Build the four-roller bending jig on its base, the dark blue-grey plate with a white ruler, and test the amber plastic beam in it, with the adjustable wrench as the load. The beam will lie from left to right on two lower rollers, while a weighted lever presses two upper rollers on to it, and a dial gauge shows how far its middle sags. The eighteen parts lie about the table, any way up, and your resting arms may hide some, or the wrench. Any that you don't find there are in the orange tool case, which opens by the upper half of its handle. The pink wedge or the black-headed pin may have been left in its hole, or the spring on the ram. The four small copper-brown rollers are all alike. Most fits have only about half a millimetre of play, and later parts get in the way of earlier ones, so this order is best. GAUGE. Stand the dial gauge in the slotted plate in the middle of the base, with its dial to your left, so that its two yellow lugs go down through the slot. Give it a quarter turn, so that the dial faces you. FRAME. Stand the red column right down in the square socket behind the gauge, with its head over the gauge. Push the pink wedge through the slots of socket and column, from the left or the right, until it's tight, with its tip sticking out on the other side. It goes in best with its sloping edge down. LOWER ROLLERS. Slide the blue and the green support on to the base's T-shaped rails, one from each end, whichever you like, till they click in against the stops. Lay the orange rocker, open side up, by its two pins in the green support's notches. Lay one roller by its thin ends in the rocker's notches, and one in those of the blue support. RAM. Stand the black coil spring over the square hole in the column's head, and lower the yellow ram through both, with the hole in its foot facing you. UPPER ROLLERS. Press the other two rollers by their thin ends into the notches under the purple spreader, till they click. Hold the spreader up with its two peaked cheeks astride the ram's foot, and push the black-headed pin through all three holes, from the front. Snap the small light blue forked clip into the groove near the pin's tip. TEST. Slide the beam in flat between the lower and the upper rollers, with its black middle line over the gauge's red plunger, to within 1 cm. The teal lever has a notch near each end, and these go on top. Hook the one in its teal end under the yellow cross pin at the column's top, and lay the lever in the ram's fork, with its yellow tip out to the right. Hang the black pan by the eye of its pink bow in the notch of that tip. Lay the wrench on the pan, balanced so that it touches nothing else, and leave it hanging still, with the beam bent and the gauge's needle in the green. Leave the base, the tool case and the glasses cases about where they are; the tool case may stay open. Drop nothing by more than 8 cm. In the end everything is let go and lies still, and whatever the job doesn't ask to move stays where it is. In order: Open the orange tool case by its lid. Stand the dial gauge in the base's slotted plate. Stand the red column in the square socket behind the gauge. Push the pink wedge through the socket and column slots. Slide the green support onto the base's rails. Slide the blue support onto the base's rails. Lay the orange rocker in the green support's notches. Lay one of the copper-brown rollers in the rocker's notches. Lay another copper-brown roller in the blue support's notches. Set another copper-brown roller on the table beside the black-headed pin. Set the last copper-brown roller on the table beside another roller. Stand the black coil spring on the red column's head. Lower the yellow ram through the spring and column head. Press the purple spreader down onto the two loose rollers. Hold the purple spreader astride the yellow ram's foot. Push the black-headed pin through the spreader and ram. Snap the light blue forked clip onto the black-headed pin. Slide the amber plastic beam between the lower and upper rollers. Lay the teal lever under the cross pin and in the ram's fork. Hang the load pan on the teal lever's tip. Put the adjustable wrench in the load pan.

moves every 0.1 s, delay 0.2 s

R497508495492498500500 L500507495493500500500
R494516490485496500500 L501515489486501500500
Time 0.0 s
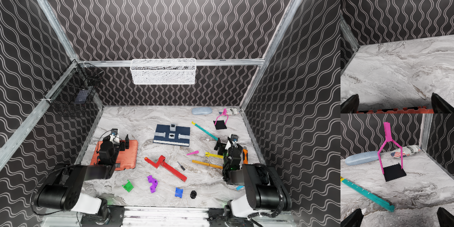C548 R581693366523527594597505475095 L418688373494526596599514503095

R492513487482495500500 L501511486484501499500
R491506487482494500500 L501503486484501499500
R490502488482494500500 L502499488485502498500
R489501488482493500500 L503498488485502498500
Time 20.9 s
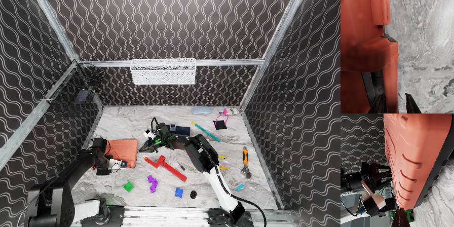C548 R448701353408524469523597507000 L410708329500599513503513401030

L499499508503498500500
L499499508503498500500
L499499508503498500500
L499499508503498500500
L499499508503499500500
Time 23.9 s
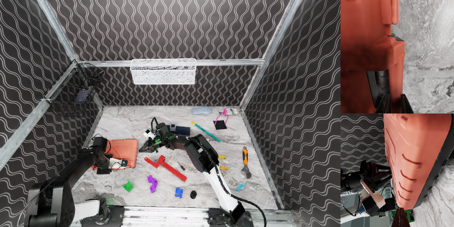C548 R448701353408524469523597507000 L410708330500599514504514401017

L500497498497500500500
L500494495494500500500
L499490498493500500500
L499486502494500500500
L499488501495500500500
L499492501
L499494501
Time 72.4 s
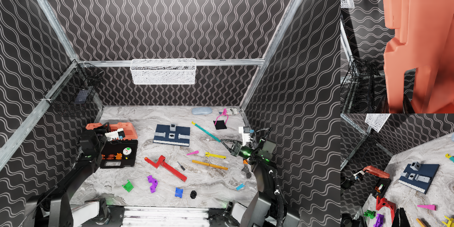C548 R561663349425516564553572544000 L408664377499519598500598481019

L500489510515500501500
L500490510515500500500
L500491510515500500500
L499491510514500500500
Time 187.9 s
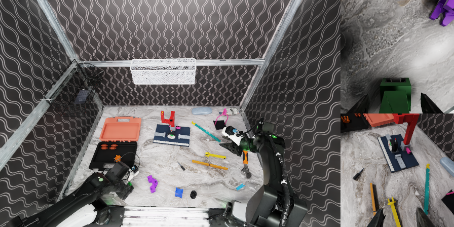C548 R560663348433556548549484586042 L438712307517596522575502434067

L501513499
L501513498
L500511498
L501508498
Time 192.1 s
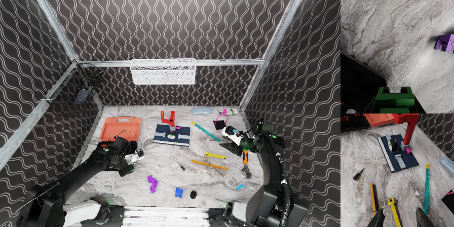C548 R560663348433556548549484586042 L442700329521597512552499414038

L507485532502515498490
L507486533501516499490
L508487541500517499490
L507488532501513498490
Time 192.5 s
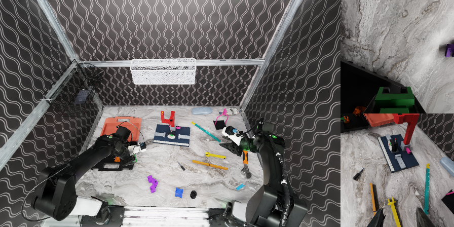C548 R560663348433556548549484586042 L444697341523597510540500408038

L507490530500514498490
L507492531499515498490
L508493541499517498490
L506494530500513498490
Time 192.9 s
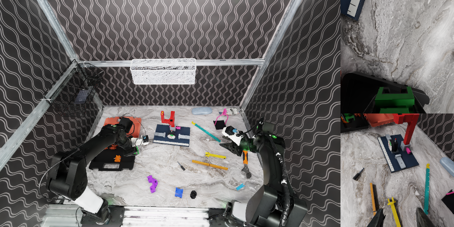C548 R560663348433556548549484586042 L446696352524597507528500404038

L505496527499514498490
L506497527498515499490
L508499538498517498490
L505500527498513498490
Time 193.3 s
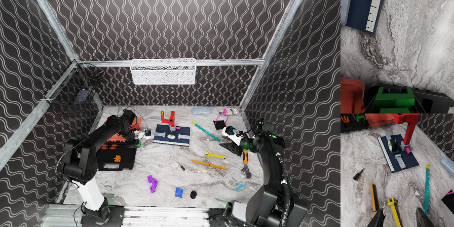C548 R560663348433556548549484586042 L448696364525597504515500401038

L504501523498512498490
L504502523497513499490
L506503531498513498490
L506508533498512498490
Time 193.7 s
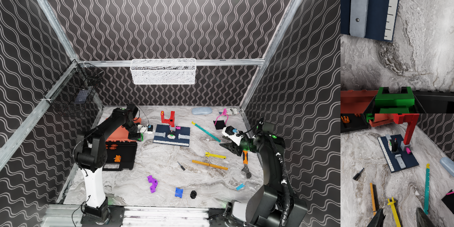C548 R560663348433556548549484586042 L450699378526597502501502400038

L505511529497512498490
L508511523498510498490
L512512518498508498490
L515513507497505498490
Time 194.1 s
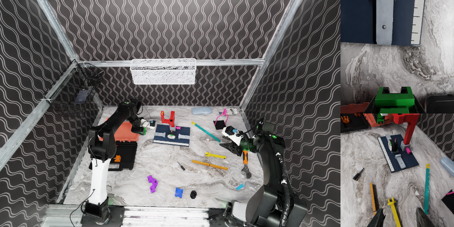C548 R560663348433556548549484586042 L452703390526596501492504400038

L519512503498503498490
L520513497498502499490
L522511497
L519511498
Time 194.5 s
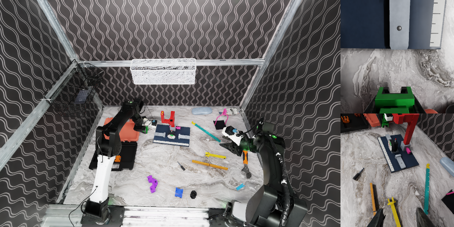C548 R560663348433556548549484586042 L455708393526596500488504401038

L514513497497499499490
L511513496496498499490
L510512495496498499490
L511509495497499499490
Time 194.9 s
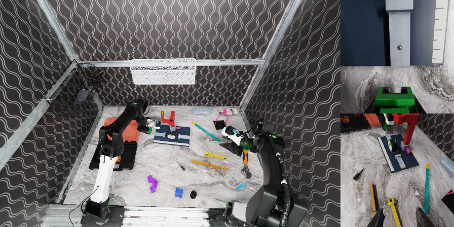C548 R560663348433556548549484586042 L459710393527596500486504401038

L510507495
L511507494497500499490
L511507494497500499490
L508507494497499500490
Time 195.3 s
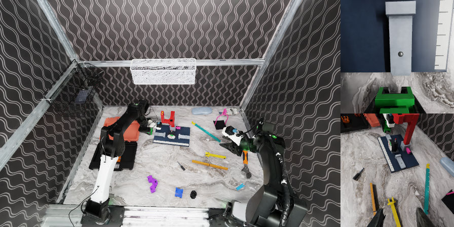C548 R560663348433556548549484586042 L461711393527596501486504401038

L507507494496499500490
L505507495496499500490
L503505495497499500490
L503503496
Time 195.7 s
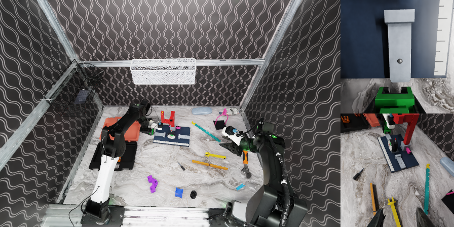C548 R560663348433556548549484586042 L462712393527596500486504401038

L503501497
L503501497
L502501497
L502500498
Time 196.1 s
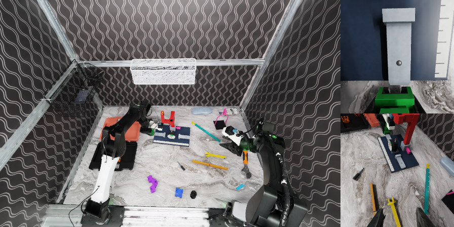C548 R560663348433556548549484586042 L463712392527596499487503401038

hold
hold
hold
L501498501
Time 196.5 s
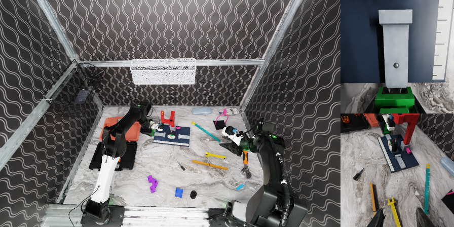C548 R560663348433556548549484586042 L463713392526596498487501401038

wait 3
L500500499
hold
L501501498499500500490
L501501498
L503501498
L504501498500501500490
L504501499
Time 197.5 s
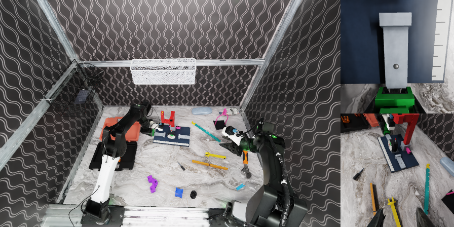C548 R560663348433556548549484586042 L463713391527596498487501401038

L504501499
L504501499
L505501499500501500490
L505501499
L505501499
L504500499
